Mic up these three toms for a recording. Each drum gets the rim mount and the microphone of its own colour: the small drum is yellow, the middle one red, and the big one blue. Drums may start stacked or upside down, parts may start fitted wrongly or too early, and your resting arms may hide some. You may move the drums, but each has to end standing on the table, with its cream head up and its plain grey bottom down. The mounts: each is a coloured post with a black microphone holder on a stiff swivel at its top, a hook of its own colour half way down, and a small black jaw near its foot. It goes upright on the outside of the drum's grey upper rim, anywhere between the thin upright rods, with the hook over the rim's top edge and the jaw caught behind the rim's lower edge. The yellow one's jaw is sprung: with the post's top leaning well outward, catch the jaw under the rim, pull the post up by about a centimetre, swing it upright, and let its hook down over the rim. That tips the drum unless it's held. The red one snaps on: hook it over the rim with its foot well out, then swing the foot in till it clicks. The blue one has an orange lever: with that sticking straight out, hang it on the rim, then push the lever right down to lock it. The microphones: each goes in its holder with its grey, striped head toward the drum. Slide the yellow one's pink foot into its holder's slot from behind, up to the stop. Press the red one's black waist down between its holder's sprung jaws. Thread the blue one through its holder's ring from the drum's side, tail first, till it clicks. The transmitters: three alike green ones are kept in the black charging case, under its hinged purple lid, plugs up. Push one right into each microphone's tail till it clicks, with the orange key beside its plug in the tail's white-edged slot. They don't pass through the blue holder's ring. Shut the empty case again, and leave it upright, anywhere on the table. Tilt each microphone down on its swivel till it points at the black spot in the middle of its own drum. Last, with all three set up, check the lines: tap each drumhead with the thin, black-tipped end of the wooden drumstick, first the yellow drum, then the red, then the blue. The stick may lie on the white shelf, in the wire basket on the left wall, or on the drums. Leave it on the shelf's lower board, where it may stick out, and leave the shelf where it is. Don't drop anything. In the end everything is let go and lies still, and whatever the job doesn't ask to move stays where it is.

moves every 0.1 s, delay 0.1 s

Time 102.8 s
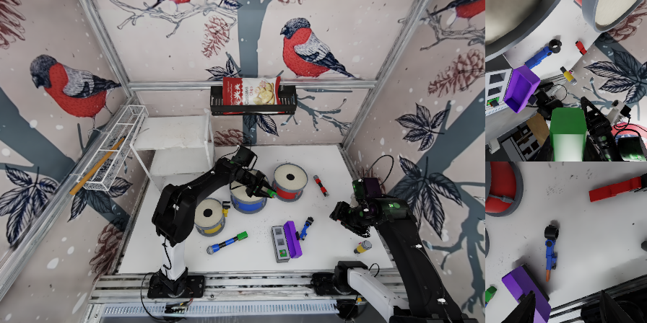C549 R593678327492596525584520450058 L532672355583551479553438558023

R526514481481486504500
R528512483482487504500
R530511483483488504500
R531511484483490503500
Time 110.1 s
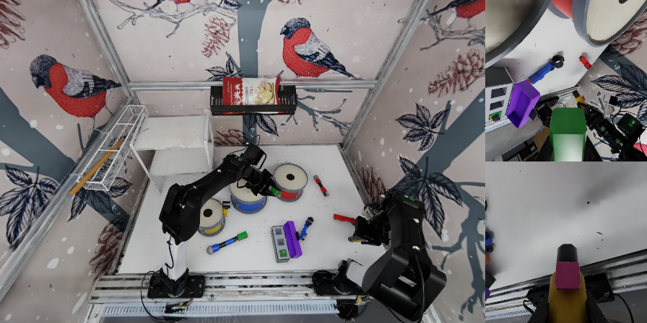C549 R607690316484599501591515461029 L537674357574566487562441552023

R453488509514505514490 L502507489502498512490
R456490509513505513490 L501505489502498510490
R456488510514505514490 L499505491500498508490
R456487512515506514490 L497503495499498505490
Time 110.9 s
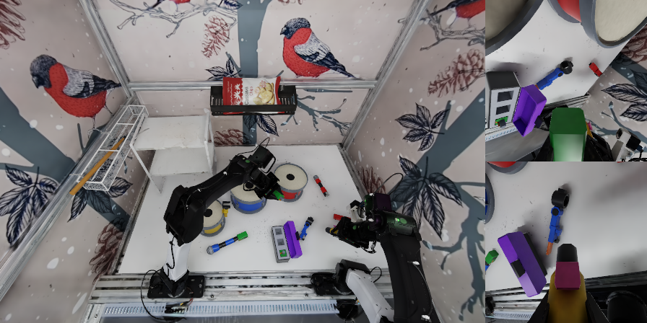C549 R583680317469591529586539468029 L539675354567573490567445550023

R461483524516508514490 L497500498
R461481527518509514490 L498500498
R465481528518510512490 L498499499
R465478530520512513490
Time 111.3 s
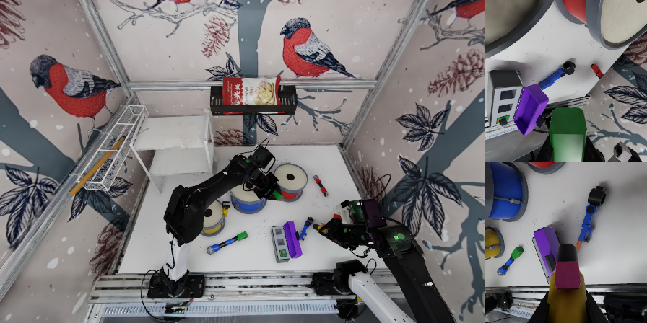C549 R570677317460583538583551476029 L538676354566574489568447552023

R463474534521514513490
R464474533521513513490 L500498500
R465471534521514515490
R469471534520515515490 L500498500
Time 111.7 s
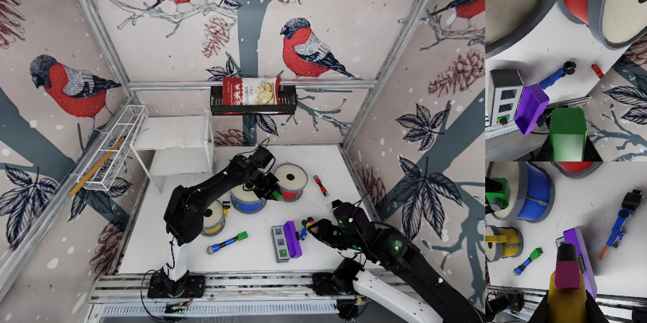C549 R561673320456575549579558483029 L538676354566574489568448552023

R470472531518513515490 L501498500
R471474527516510514490
R475477525514509513490
R478479521513508512490
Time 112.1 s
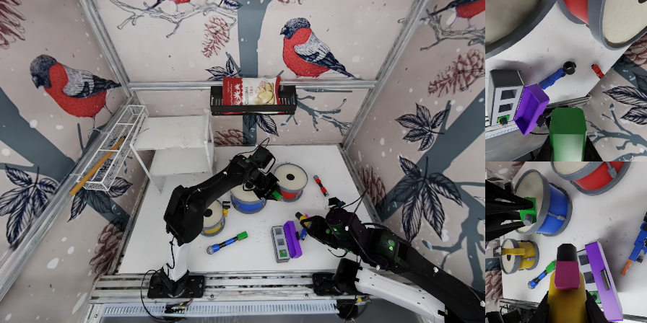C549 R555670324455567559575564484029 L538676354566574489568448552023

R479480518512506512490
R479480516511505511490
R480481516510505511490
R479482515510504511490
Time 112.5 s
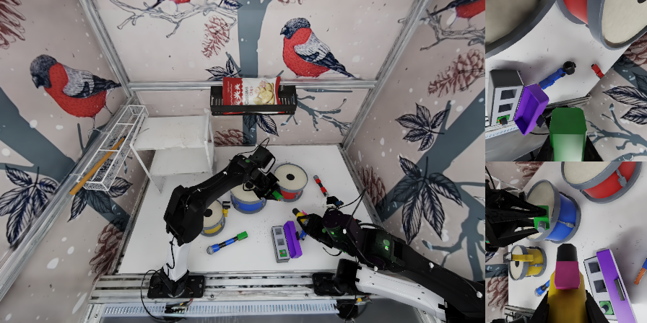C549 R552668326455562564573567487029 L538676354566574489568447552023

R479482514510504511490
R482483512509504511490
R485484511507503510490
R488486510506503510490
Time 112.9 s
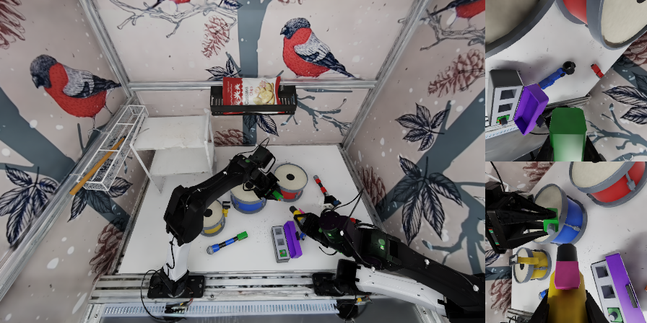C549 R550667327454559567572569489029 L538676354566574489568447552023

R488487509505503509490
R488487509505503509490
R488487509505503509490
R489488508505502508490
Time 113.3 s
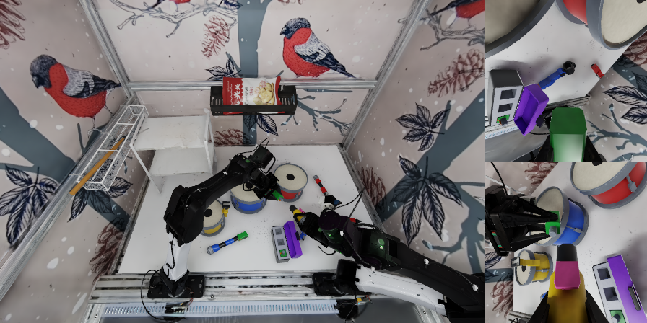C549 R549666328455558568571570488029 L538676354566574489568447552023

R490488506504501507490
R491488505504500507490
R493490503503500505490
R495493502502500504490
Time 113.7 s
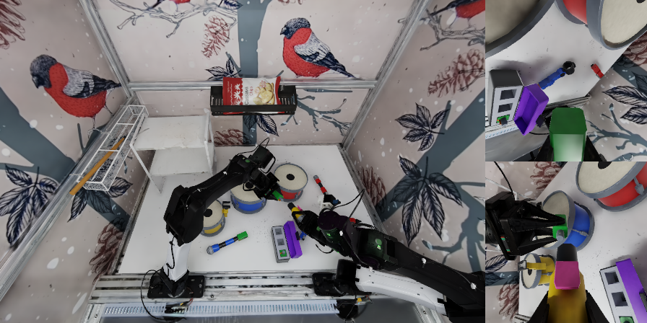C549 R547664329453553570567573489029 L538676354566574489568447552023

R498496501
hold
hold
hold
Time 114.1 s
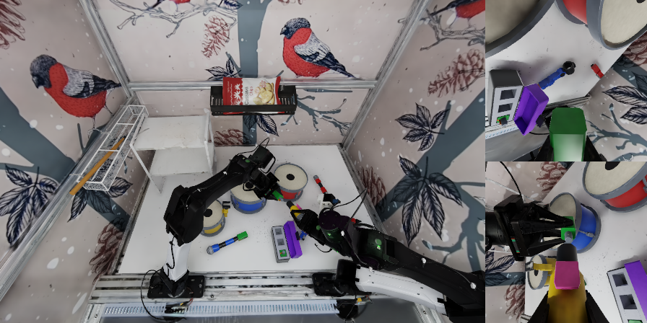C549 R547663329452551571565575490029 L538676354566574489568447552023

hold
L502497501500501499490
L504494501499502499490
L506492499499503499490
L507496495497503499490
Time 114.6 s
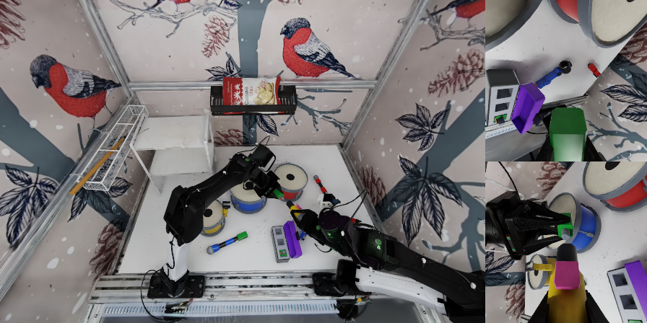C549 R547663329452551571565575490029 L539671355568573491566444550023

L505506490495503501490
L505511486494503502490
L505511484495503502490
L505509485495502502490
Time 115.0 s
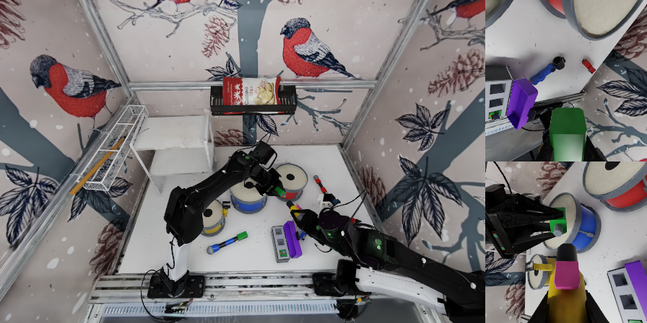C549 R547663329452551571565575490029 L541669354568572490567444549023

L504508487495502502490
L502507487496501502490
L502506487496501502490
L502505487497501502490
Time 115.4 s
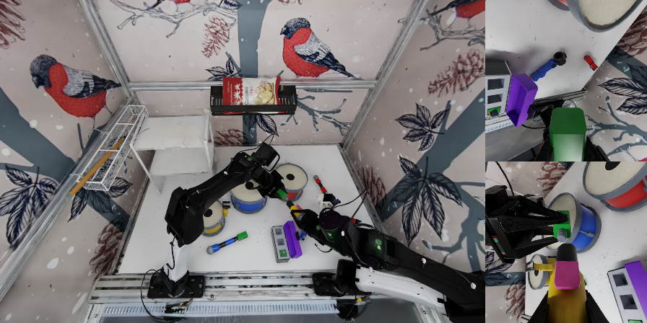C549 R547663329451551571565575490029 L542669351568572489567445549023

L500506489497501502490
L499506492497500502490
L497506494
L497506494
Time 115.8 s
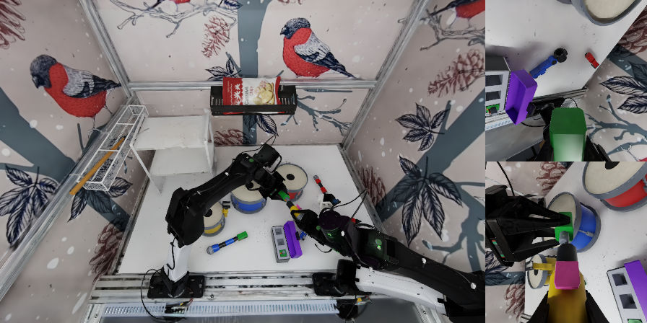C549 R547663329451552570566575490029 L543669350568572488567445549023

L497505494
L497506494
L497505495
L498504495
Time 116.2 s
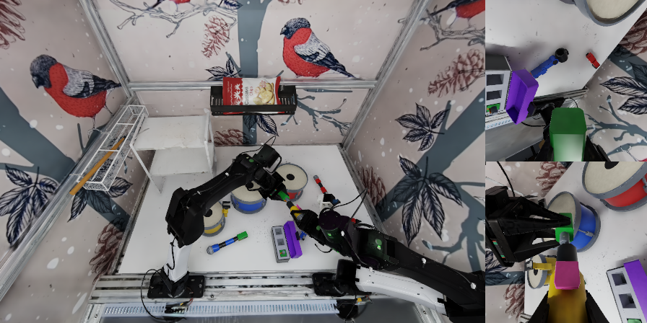C549 R547663329451552570566575490029 L542670349567573487568447550023

L499501497
hold
hold
hold
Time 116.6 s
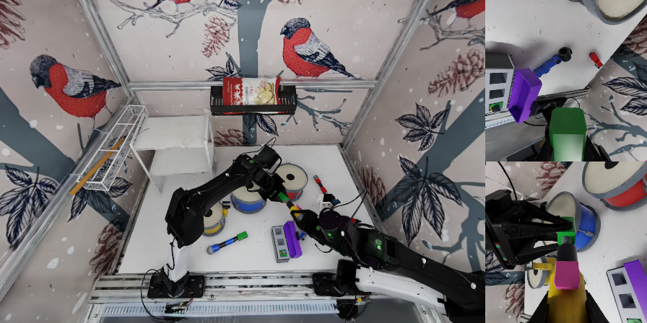C549 R547663329451552570566575490029 L542671349567573486568447550023

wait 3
L500500499
L500501498
L501500497500501500490
L502499496
L503498497
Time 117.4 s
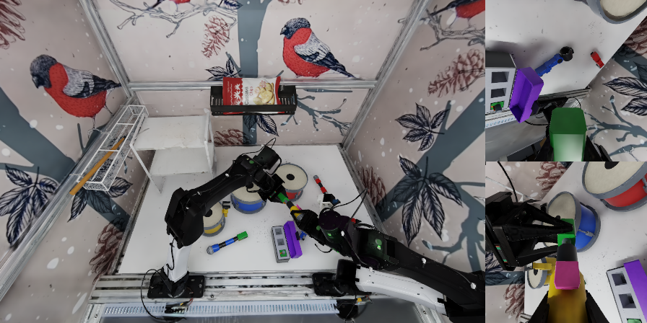C549 R547663329451552570566575490029 L542671348566573486569448551023

L502497497501501499490
L502497497
L503496496
L504495495
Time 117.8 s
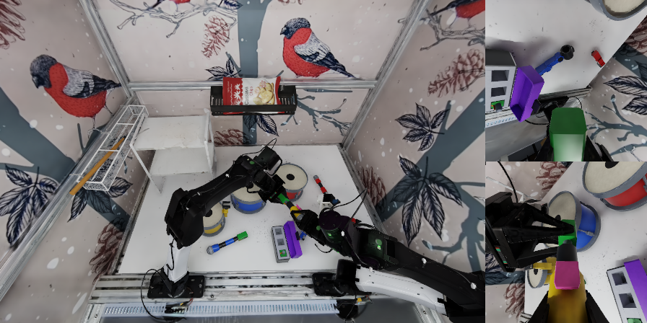C549 R547663329451552570566575490029 L542671347566574486569448550023

L505494493
L505494493
L505494493501502498490
L505494493500503497490
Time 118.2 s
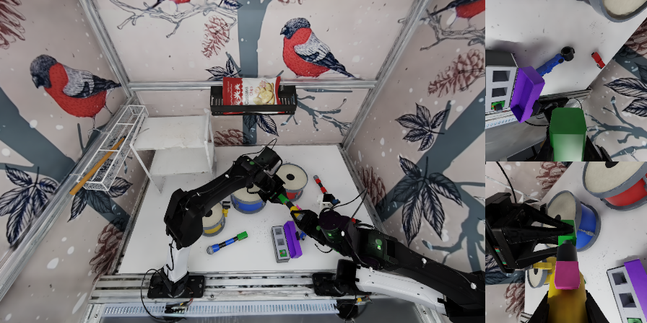C549 R547663329451552570566575491029 L542671347565574487569448551023

L505494493500503497490
L506494493500503497490
L505494493500503497490
L505494493500503497490
L505494493500502498490
L505495494500502498490
R500501500 L506494494500502498490
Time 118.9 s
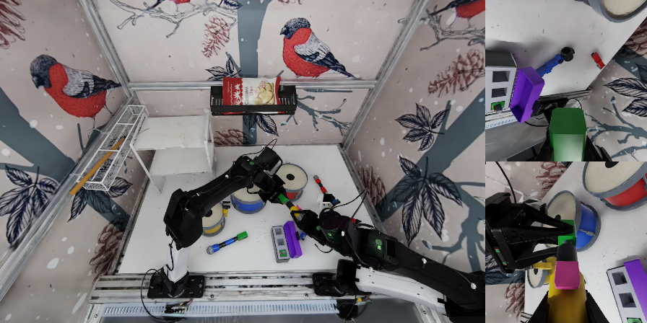C549 R547663329451552570566575490029 L542671347565575487569448550023

R499501500 L506493495500502497490
R498501500 L506492496500502497490
R498502500 L507491496500502497490
R498502500 L508491497500502497490
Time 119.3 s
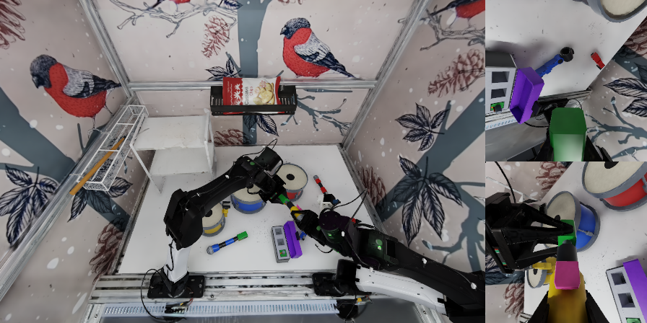C549 R547663329452552570566574491029 L542671347566575488569448550023

R497503500 L508490498500502496490
R497502500 L508490498500502496490
R497503500 L508490498500502496490
R497503500 L508490498500502496490
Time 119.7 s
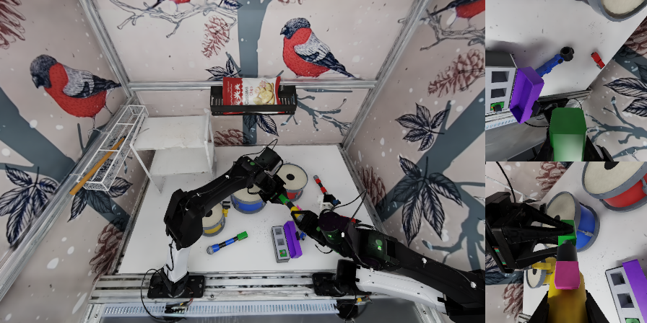C549 R547663329452552571567574491029 L543671347566575488569448550023

R497502500 L508490498500502496490
R497503500 L507490498500502497490
R497503500 L507491498500502497490
R497503500 L507491498500502497490
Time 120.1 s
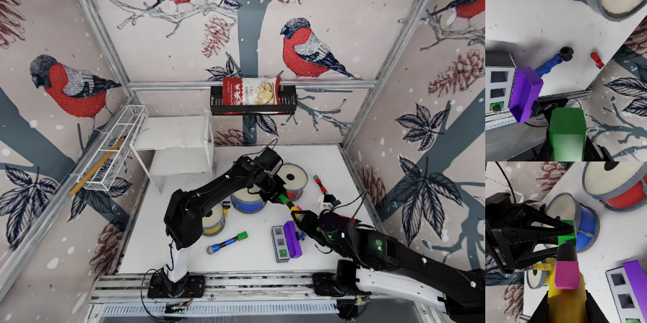C549 R547663329452551571566574491029 L543670347566574488569447549023

R497503500 L506494497499502497490
R497503498 L499499508
R497503498 L499499507
R497503498 L500499507
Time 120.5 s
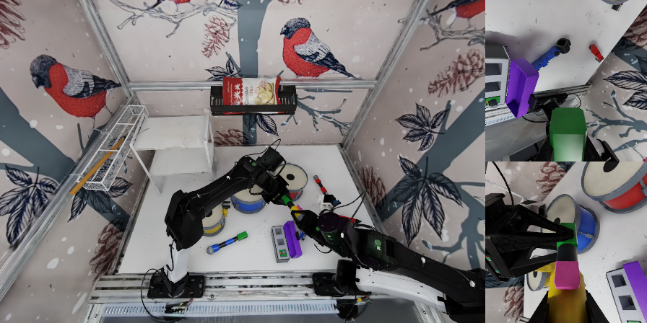C549 R547663329453551572565575490029 L545668344567573486569446548023

R498503498 L500500507
R498503498 L501500506
R499504497498498498490 L501501506
R500505497498498498490 L502502505
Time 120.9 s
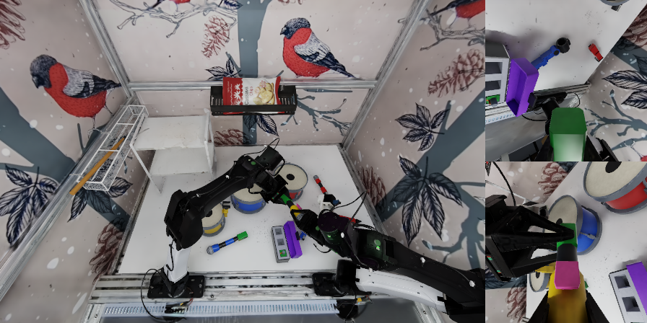C549 R546663330452550573564576490029 L544668345567572485569446549023

R500505497498498498490 L502501505
R500504497498498498490 L502501504
R500505500498498498490 L502501501
R500505502498498498490 L502501498
R499505503 L501501496
R498505504499498498490 L501501493
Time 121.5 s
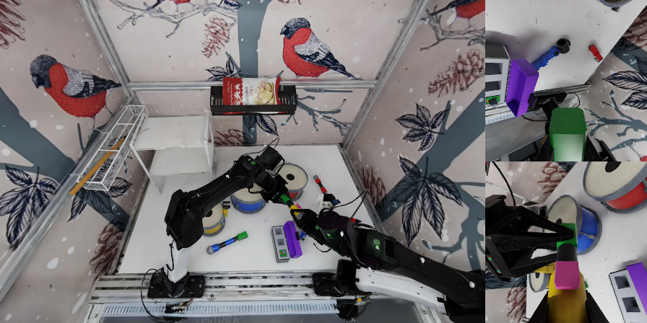C549 R546663330452550572564576490029 L544668345568572485568446549023

R498505503499498498490 L501501491
R498504502 L500500491
R499501498 L499499492
R500499495 L499499495
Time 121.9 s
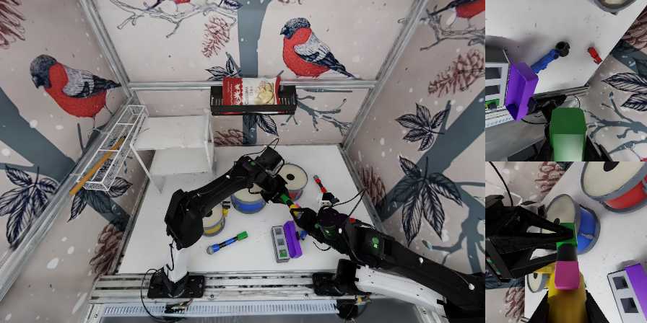C549 R546664331452552571565575489029 L544669346568573486568446549023

R501498495 L498499495
R502497493 L498500498
R503496491 L497502501
R503496491 L496502502
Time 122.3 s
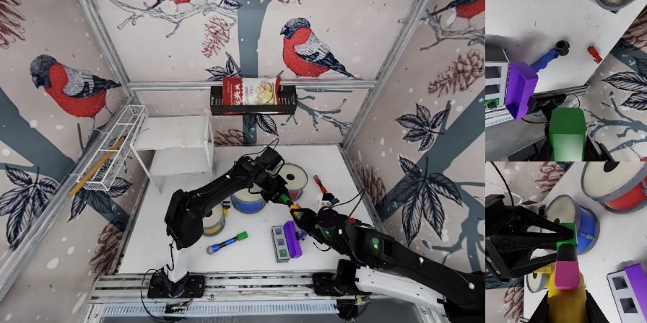C549 R547664330453552572566575490029 L544669346568572485568445548023

R503497492 L497503502
R503497494 L497503502
R503498495 L497503503
R502498495 L497504503
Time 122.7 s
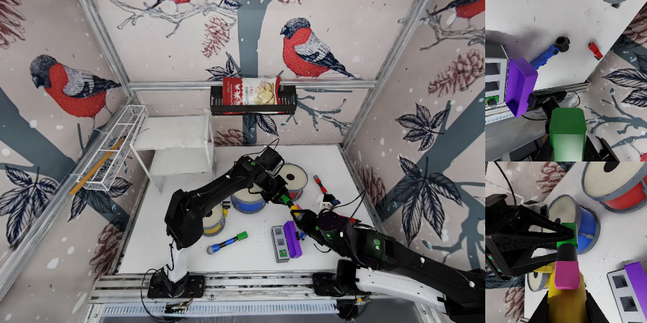C549 R547663330453551572565575490029 L545669345568571484569445548023

R502498495 L497504503
R502498495 L497504504502498502490
R502499496 L497504505502498502490
R501499498 L496504506503498502490
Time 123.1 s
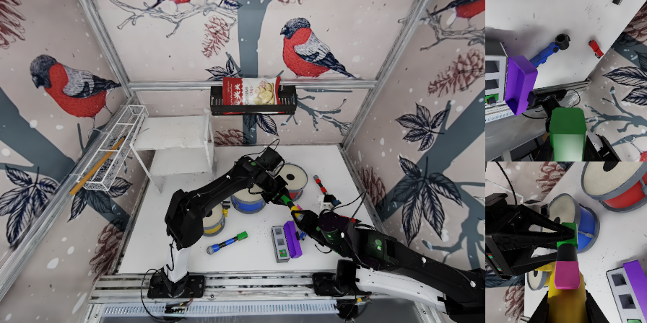C549 R547663329453552571566575490029 L545669344569571482569445548023

L496504507503497502490
L495504507503497502490
R500498500 L495502508503497502490
R499496501 L495500506502498502490
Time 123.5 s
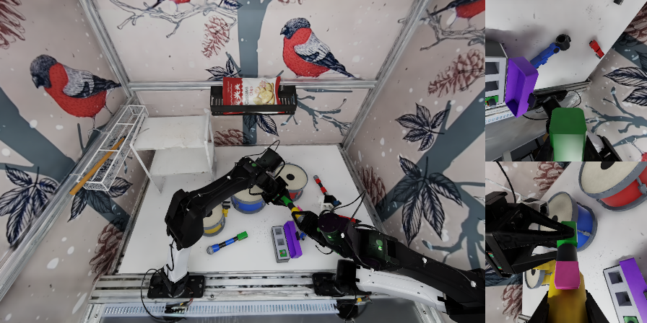C549 R548664328453553570567574489029 L545670345568571484569445548023

R499495502 L497497503
R499496502 L499496498
R500493506503503502490 L500497491
R500491508504504503490 L500498489498502501490
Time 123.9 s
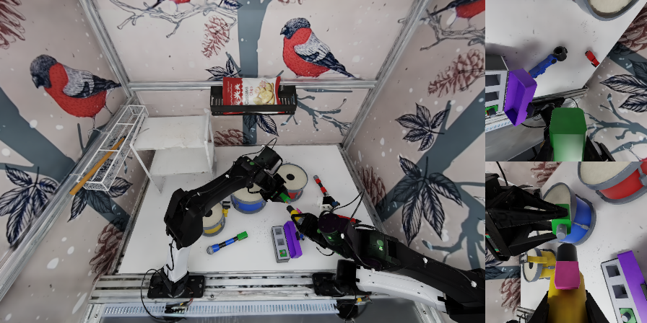C549 R547665326451556567568573490029 L544670348569572488567444548023

R500491508504504503490 L499498490498502501490
R500491508504504503490 L498500492498501502490
R501492507504503502490 L499501493498501502490
R501494505503503502490 L500502494
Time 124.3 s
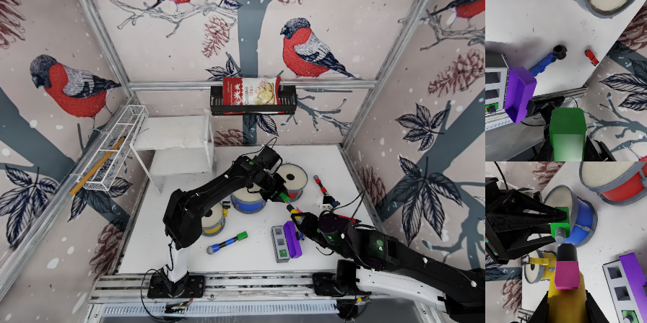C549 R547664327451553569567574490029 L544669347568572488568444548023

R501496503 L500503497
R500498502 L500502497
R501499502 L500502497
L501502497
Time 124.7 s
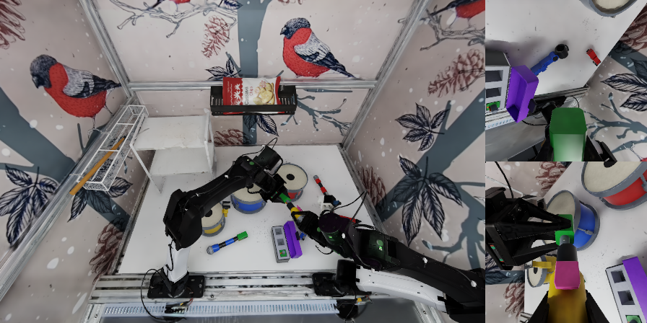C549 R547663328452552570566575490029 L543669347568572488568445548023

L501502497
L501502498
R500500500 L501502496
R501499500 L501503495498501500490
R501498501 L500504494
R501498501 L500504492
R501498501 L500504492
R501498501 L500504493
R500498500 L500503497
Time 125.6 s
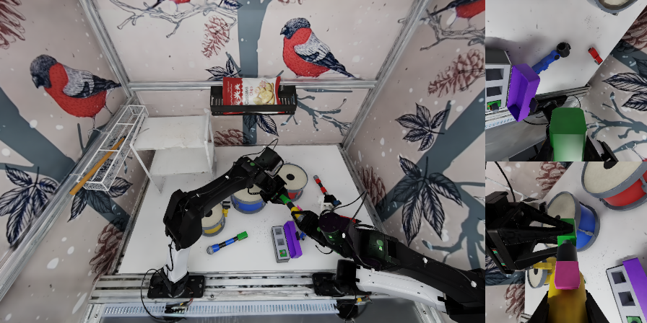C549 R547663328452552571566575490029 L544669345568572486569445547023

R500498499 L498504499
R500498500 L498504499
R500498500 L498504499
R500498500 L498504500
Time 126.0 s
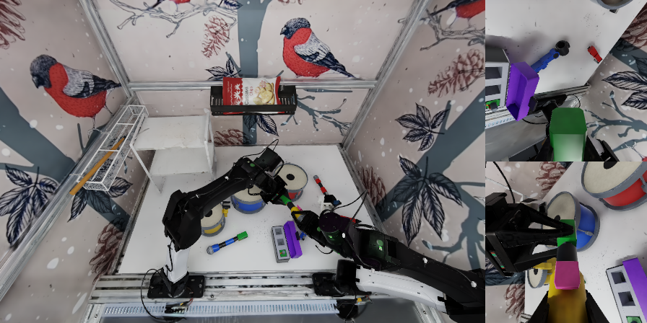C549 R547663328452552570566575490029 L544669345568572487568444548023

R500498500 L498503500
R500497500 L498503500
R500497500 L499503500
R500497500 L499503500
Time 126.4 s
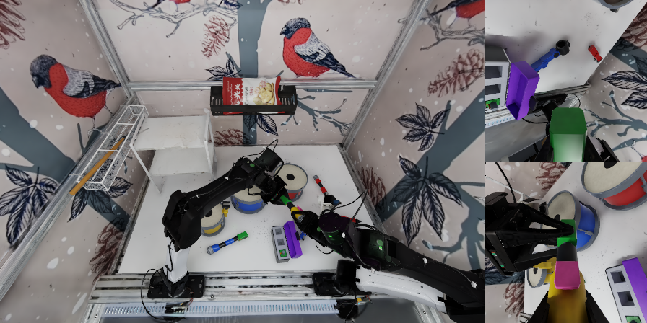C549 R547663328451552570566574490029 L544669345569571486568444548023

R500498500 L499503500
R500498501 L499503501
L499503500
L499503500
L499503500
L499503500
L499503501
L499503501
L499503500
L499503500
L499503500
L499503500
L499503500
L499503500
L500501498
L501499494
R499500502 L502497492
R498501504 L504495489
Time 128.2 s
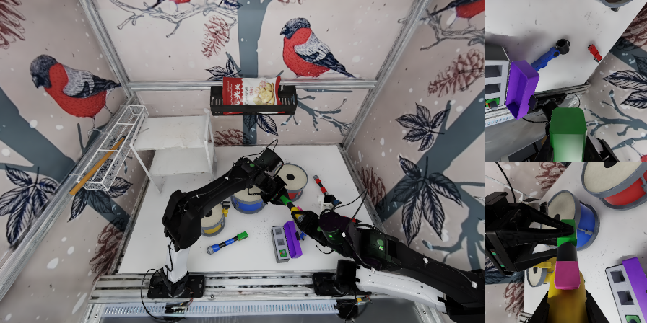C549 R547663328452553570566574490029 L544669345568572486568445549023

R497502505 L505493486
R497502506 L506491483
R496501506 L506490482
R496500505 L506489482499504499490
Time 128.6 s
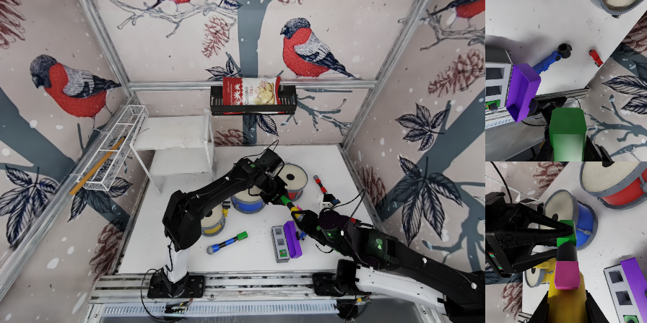C549 R547664329452554569567573489029 L544670345567574489568446550023

R496499504 L506489482499504498490
R496499504 L505489484499504498490
R496499503 L506488485500504498490
R497498501 L505490487500504498490
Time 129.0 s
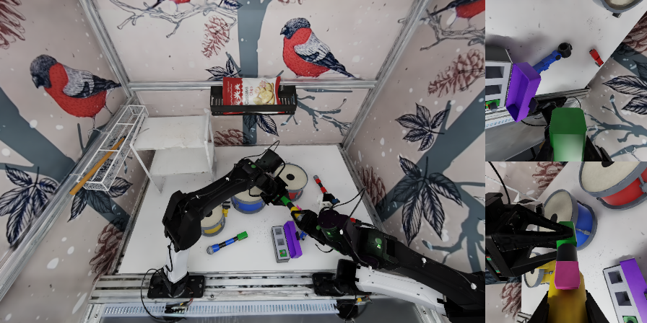C549 R547664329452554569568573489029 L544670344567574488568446550023

R498497499 L504491491499504498490
R499496498 L502494496499503497490
R500496497 L502495498499503497490
R501497498 L503495499500503497490
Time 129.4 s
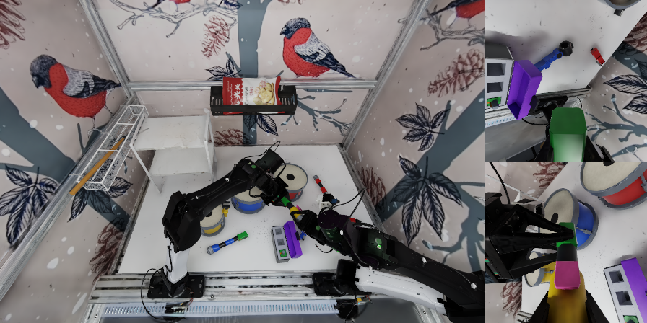C549 R547664328452554569567573490029 L544670343566574488569447550023

R501498499 L503495499500503497490
R501498500 L503496500500503497490
R502498501 L503496500500503497490
R502498501 L503495500500503497490
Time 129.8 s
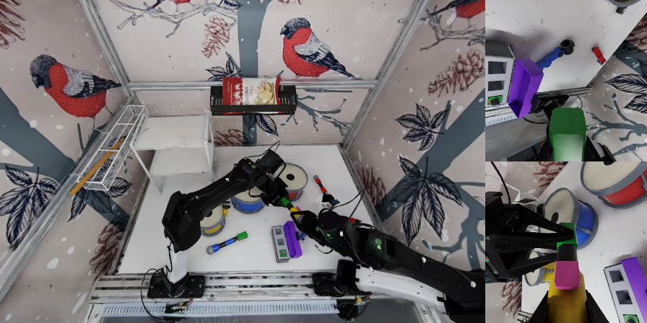C549 R546664328452554569567573490029 L544670343566574487569447550023

R502499500 L503495500500503497490
R501499501 L503496500500503497490
L503498500499502498490
R502501501 L502499500
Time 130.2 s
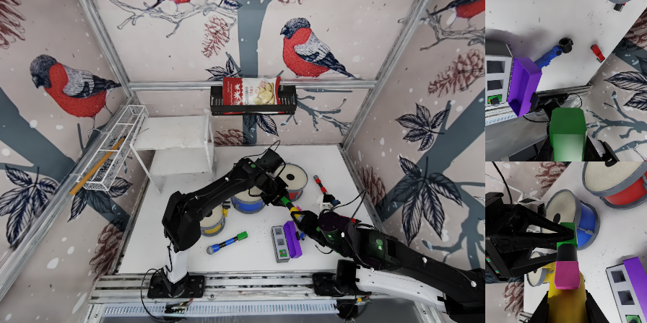C549 R546663328451552570566575491029 L544668343567573486569446548023

L502501500
R501503499 L502503499
R501503499 L501504500
R501504500 L501504500
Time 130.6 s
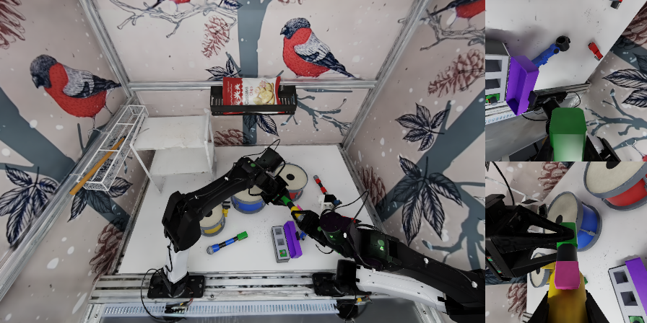C549 R547662328451551571565576490029 L544667343568572486569445548023

R501504500 L501504500
R500503500 L500504499
R500503499 L499503500
R500502500 L499503500
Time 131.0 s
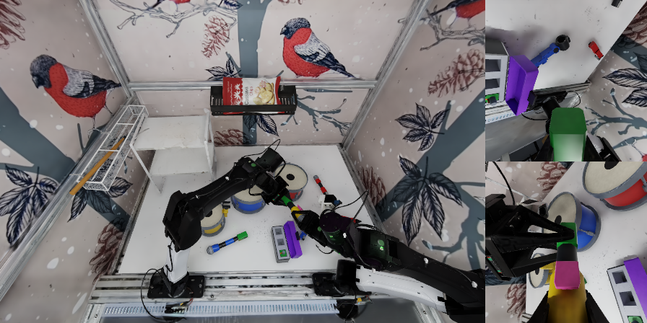C549 R547663328452552571566575490029 L545668343568572485569446548023

R500502499 L499502500
R500502500 L499502500
R500502500 L499502500
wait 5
R500500498 L499502501
R501500496 L499503503
R501500497 L499503503
R502500498 L499503503
R502499498 L499502504
R502499499 L499502504
R502499499 L499502504
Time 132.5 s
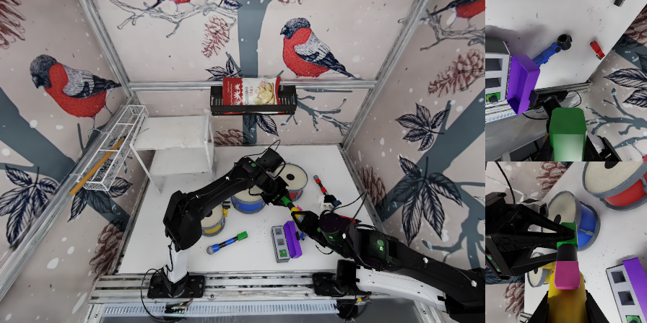C549 R547663328452552570566574491029 L545668343567572484569446548023

R502499499 L499502504
R502499499 L499501504
L499501504
L499501504
